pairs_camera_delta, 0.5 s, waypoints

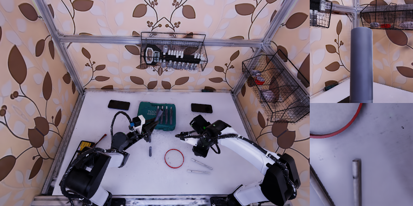R 218 250 838, -9 60 79, 47 -67 57, 23. L 1 88 774, 81 -56 15, 55 65 -53, 13. Camera 909, 3 -63 -77

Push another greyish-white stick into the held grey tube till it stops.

R: position x=+11 y=+9 z=-7 rotation rx=-2.2 ry=+2.3 rz=-4.2 grip=+1 | L: position x=+0 y=+0 z=+0 rotation rx=+0.1 ry=+0.0 rz=+0.0 grip=-13
